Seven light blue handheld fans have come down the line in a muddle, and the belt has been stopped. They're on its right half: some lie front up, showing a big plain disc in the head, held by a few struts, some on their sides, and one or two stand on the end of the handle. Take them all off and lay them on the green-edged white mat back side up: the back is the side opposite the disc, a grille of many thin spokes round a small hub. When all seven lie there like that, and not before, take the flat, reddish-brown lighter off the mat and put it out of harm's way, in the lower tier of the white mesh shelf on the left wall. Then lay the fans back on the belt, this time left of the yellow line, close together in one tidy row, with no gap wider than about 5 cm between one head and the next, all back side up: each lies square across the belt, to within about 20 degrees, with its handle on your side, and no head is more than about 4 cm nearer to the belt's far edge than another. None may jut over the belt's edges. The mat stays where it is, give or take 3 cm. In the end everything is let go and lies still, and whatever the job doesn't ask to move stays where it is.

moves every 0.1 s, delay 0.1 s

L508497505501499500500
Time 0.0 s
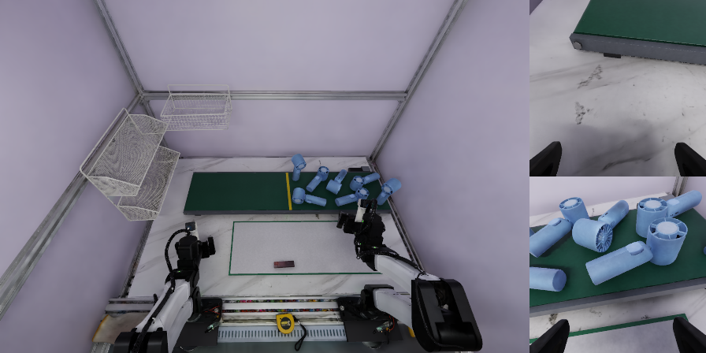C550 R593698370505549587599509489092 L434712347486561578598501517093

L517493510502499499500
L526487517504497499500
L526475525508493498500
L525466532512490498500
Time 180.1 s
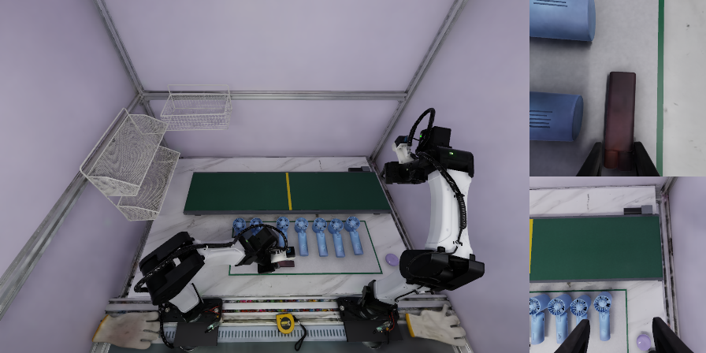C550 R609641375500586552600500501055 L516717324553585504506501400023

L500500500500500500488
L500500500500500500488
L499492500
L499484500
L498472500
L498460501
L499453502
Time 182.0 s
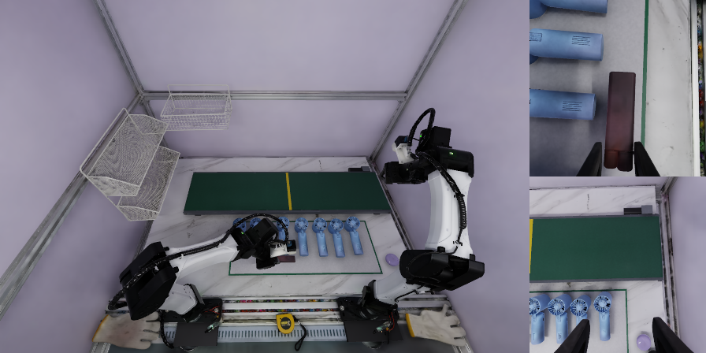C550 R609641375500586552600500501055 L515701324553585504506501400023

hold
L491497508501500502490
L482494517502500504490
L470484523507501509490
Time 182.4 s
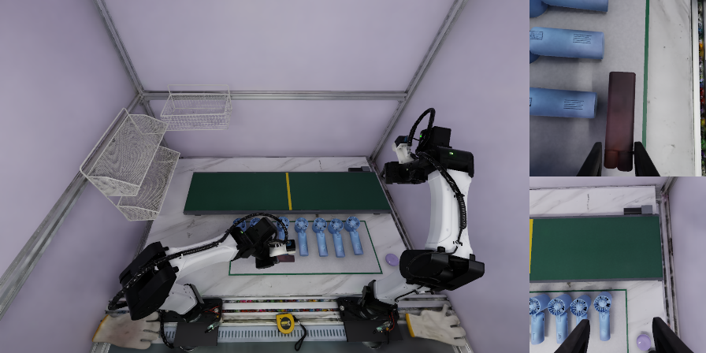C550 R609641375500586552600500501055 L513701325552585504506501400023

L463475522511502514490
L458471518514503520490
L454473516515502524490
L450478516515501527490
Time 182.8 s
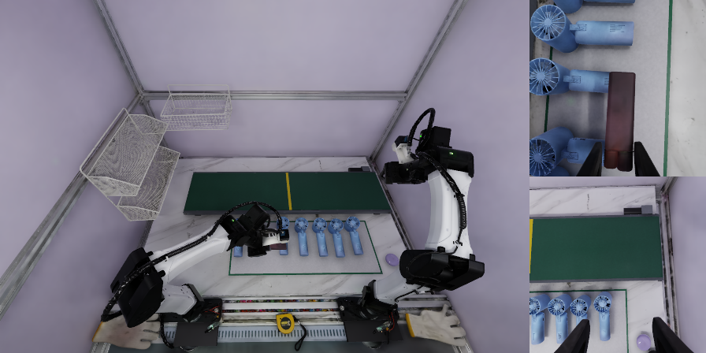C550 R609641375500586552600500501055 L505691333545588514505513401023

L447480515515500528490
L446479516515500529490
L447476517515500528490
L447475519514499529490
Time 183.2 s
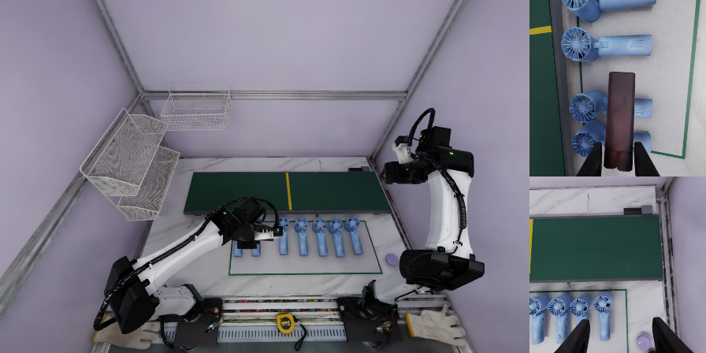C550 R609641375500586552600500501055 L493682338526592528499529404023

L446475519514499530490
L445476519512498531490
L443476519510498532490
L444477520508497532490
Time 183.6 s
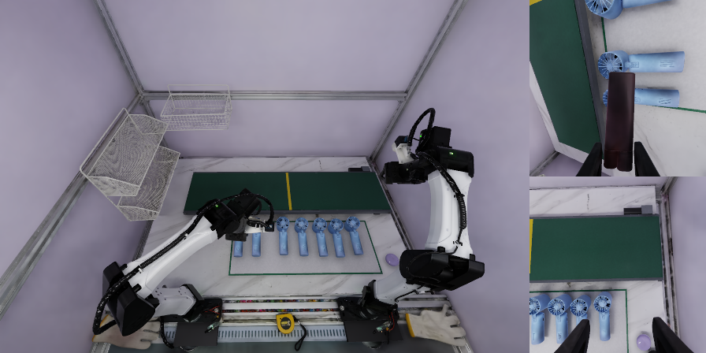C550 R609641375500586552600500501055 L481672344505591541491541409023

L446480520506497533490
L458489514503498528490
L459490513501498528490
L457487515500497529490
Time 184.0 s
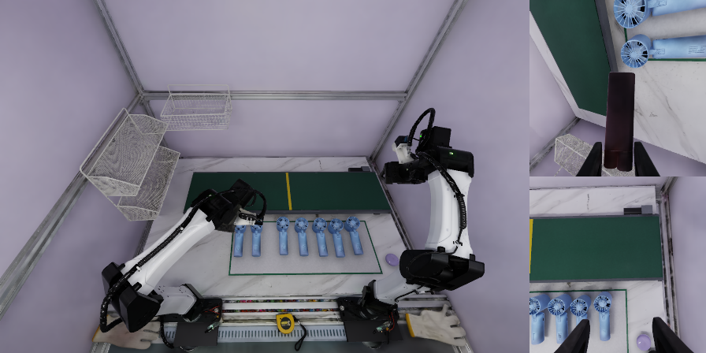C550 R609641375500586552600500501055 L468665350484587547483544412023

L464488513501497524490
L462488514500496526490
L458487514498496528490
L454485518497494532490
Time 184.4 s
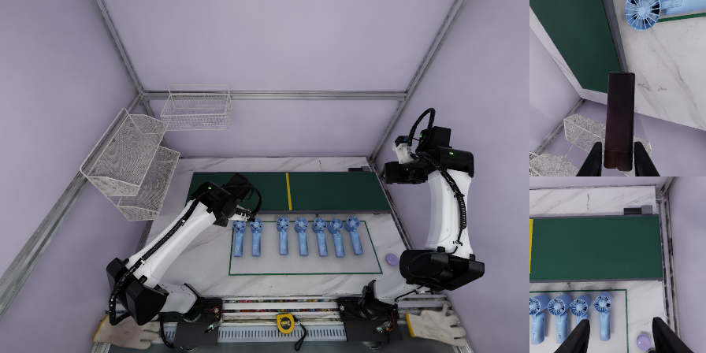C550 R609641375500586552600500501055 L459661354468582547477541412023

L452484518496494534490
L453485516495494534490
L453484515494494534490
L453483515493494535490
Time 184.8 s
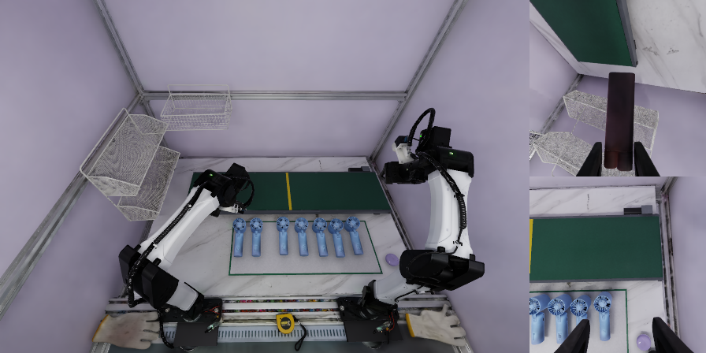C550 R609641375500586552600500501055 L448657360446573542474533409023

L454482515493494535490
L454481515492494535490
L454480515492494535490
L454478516492494536490
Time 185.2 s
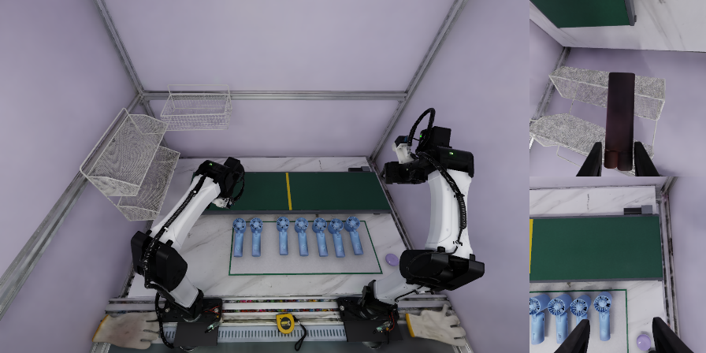C550 R609641375500586552600500501055 L436654366427559533474521406023

L455478516492494536490
L456481517492496533490
L458484517492497530490
L457490516494495526490
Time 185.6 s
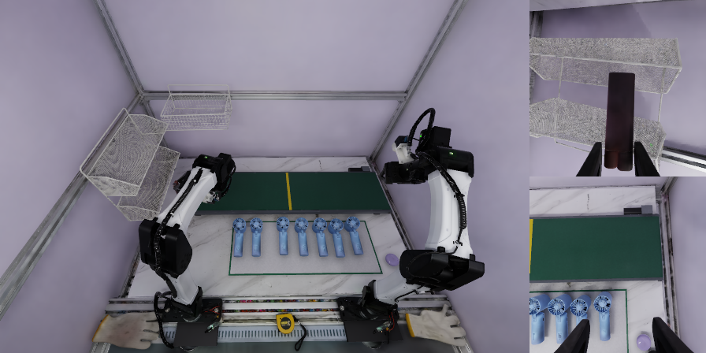C550 R609641375500586552600500501055 L422650371412542524477510403023

L457498515495493523490
L469502512495495518490
L471509512495495514490
L470513512495494510490
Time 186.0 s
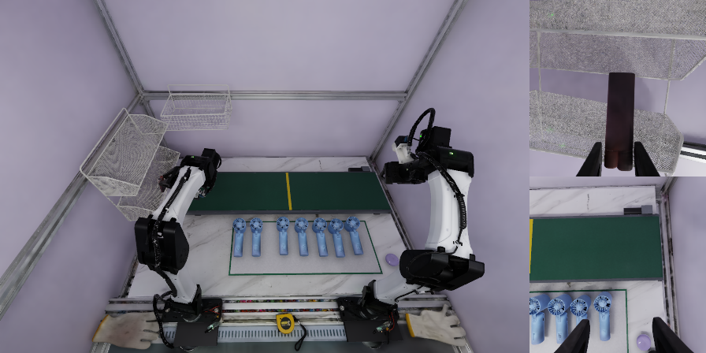C550 R609641375500586552600500501055 L410649374407531518483506402023

L466520511495493506490
L464526511494492502490
L470531510494494497490
L475534510494496492490
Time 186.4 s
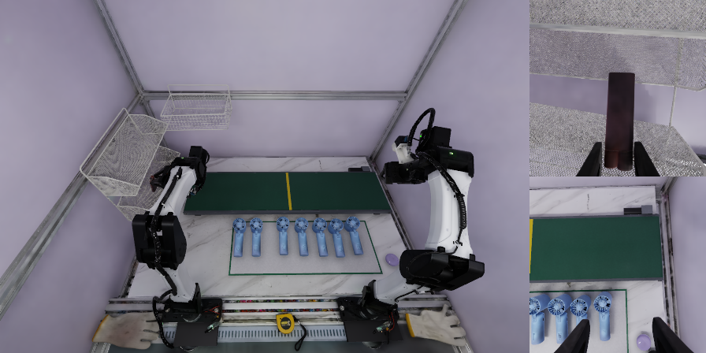C550 R609641375500586552600500501055 L399654377405530511490504401023

L478534510495497488490
L481531510496498487490
L485527509497499488490
L488525507496499489490
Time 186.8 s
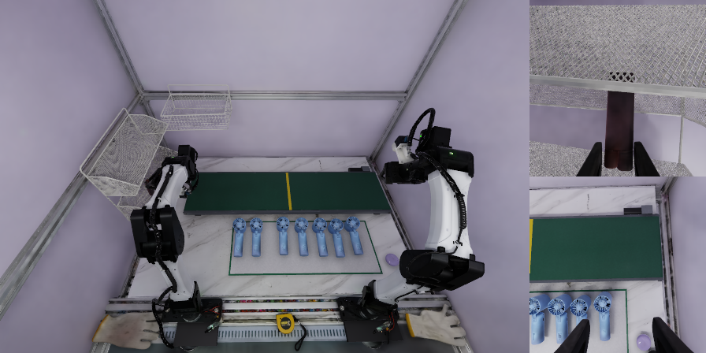C550 R609641375500586552600500501055 L391662379410543506495503400023

L491523506496500490490
L492521505496499491490
L494520502495499493490
L495517501495499495490
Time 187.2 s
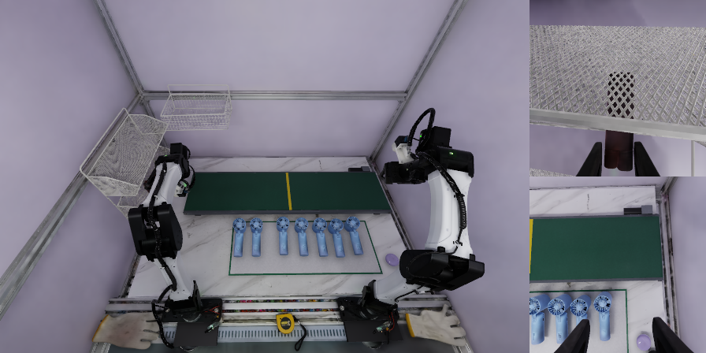C550 R609641375500586552600500501055 L388666381415553506496504400023

L495517500495500495490
L495517499495499495490
L494517500495499495490
L495515500495499496490
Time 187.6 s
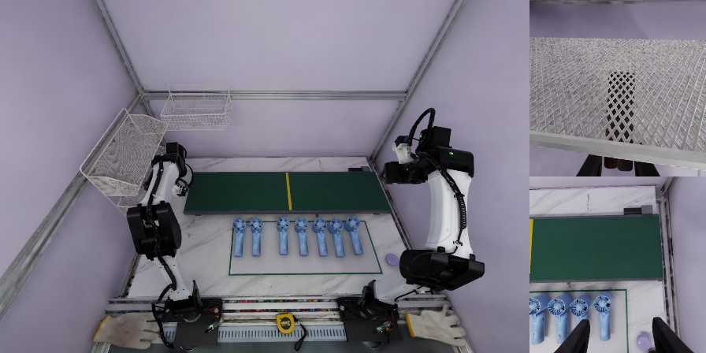C550 R609641375500586552600500501055 L387669382419559506496504400023

L496514499495499498490
L498511498495499499490
L498510498495499500490
L498509498495499501490
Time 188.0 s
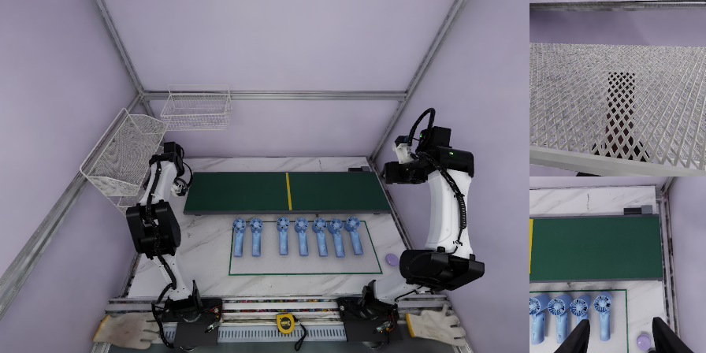C550 R609641375500586552600500501055 L386670382422562506496505400023

L498510497495499501490
L498508497495499502490
L498504497497499502490
L498501497
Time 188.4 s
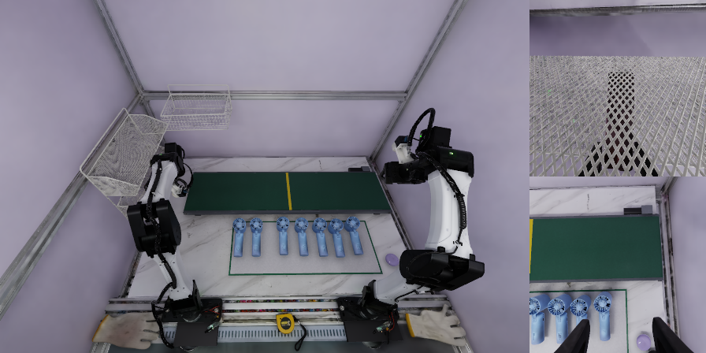C550 R609641375500586552600500501055 L386672382422562505496502400023

L498501497
L499501498
L499501498
L499501498
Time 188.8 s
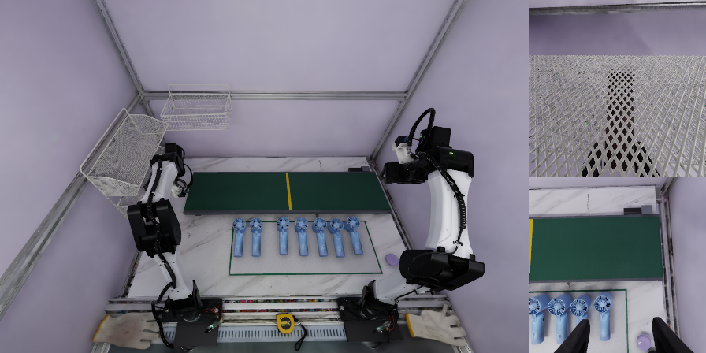C550 R609641375500586552600500501055 L386672382421561504496501400023

hold
hold
hold
hold
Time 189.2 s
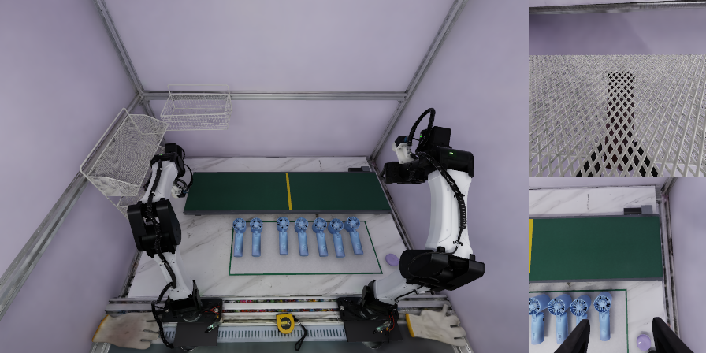C550 R609641375500586552600500501055 L385672382421561503496500400023

hold
hold
hold
hold
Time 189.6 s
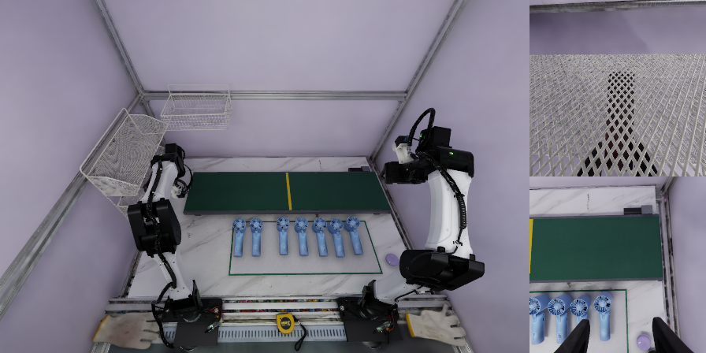C550 R609641375500586552600500501055 L385672382420560503497500400023

R492506494500500499500 L502501500500500499520
R483512489 L502500500500500499520
R475519482501501497500 L503500500500500499515
R470517480503502496500 L503499501
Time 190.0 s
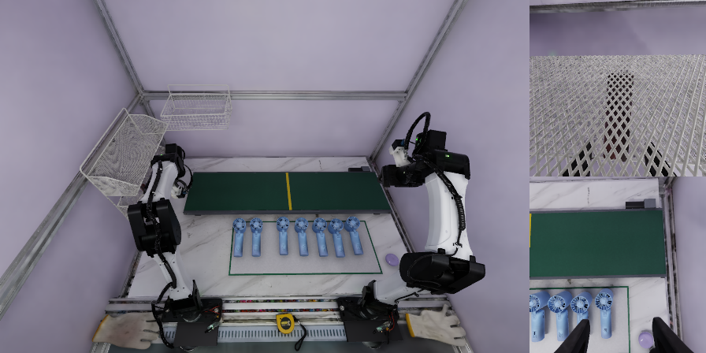C550 R607645372499587549600500502055 L385672381420560503497500400041

R471515480505504495500 L504498502
R483508489505505496500 L504498502
R485511491505506497500 L506493502502501503500
R483516491505506497500 L509488502502501508500
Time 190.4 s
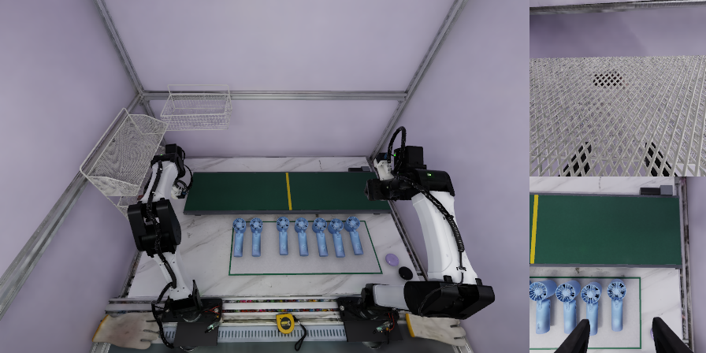C550 R596651365501587550600497503055 L385672381420561502497499400042

R476523484504505496500 L510484500503501512500
R481514488504504497500 L509481500504501511500
R485513489506506498500 L510472500506501514500
R486517489507506498500 L511463499508501516500
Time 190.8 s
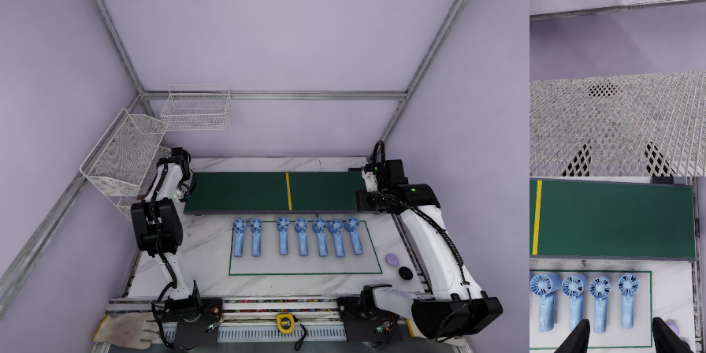C550 R588658359503586550600495503055 L388674380417556501495494400042

R481525484507505498500 L515459498508501519500
R486517489507505499500 L513464498507501516500
R488516491509506499495 L514464497507501516500
R487520491510506500495 L515463495507501516500
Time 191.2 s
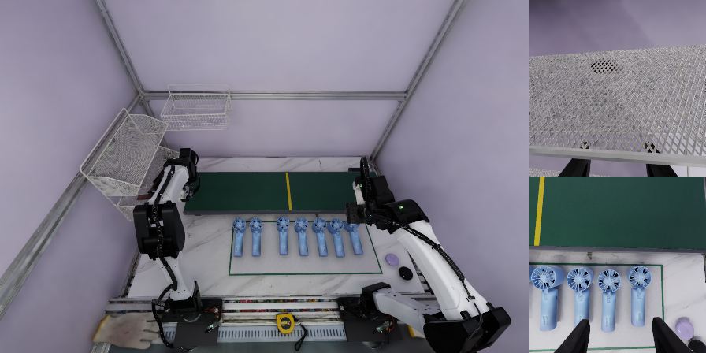C550 R581665353504585553600494503054 L392668380411545504493495400042

R483527486509505500500 L518460494507502517500
R489519490509505500500 L516464495507502514500
R491518493511506501500 L518463493507502513500
R490521492512506502500 L522463492507503512500
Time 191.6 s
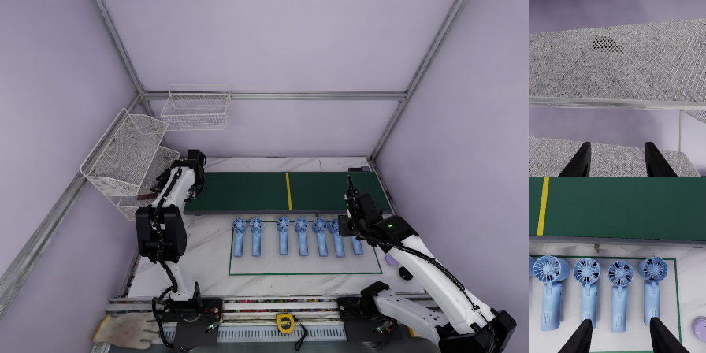C550 R575674347504583556600493504051 L397662379406534508490496401042

R486528487512504502500 L528461490506504513500
R491520492511505502500 L523466490505504511500
R492519494512506503500 L516470491505501508500
R491521493514506504500 L511472493505499505500
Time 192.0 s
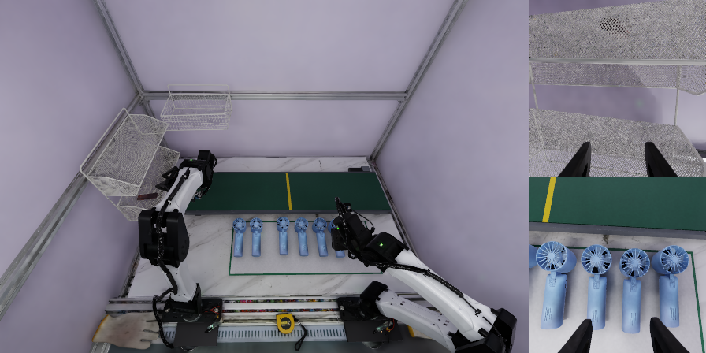C550 R570683342502579561600494505051 L405656378405527514485497401042

R488529488514505504500 L511471496505499504500
R493520492512505504500 L510475499505500504500
R494519496513507504500 L516486498506500501500
R492520496514507505500 L519493497508500498500
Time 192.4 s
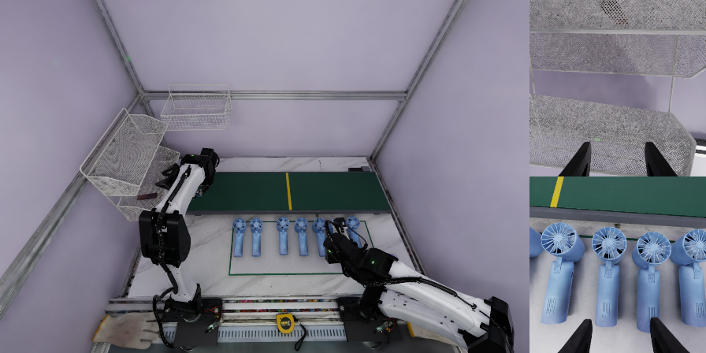C550 R566693336498574567600496507051 L407651376404526514486501401042

R489529490515505504500 L524494498511501496500
R493520494513506505500 L519496498510501496500
R497515504512507505500 L524501496514500491500
R499511513511508505500 L529506495518500487500
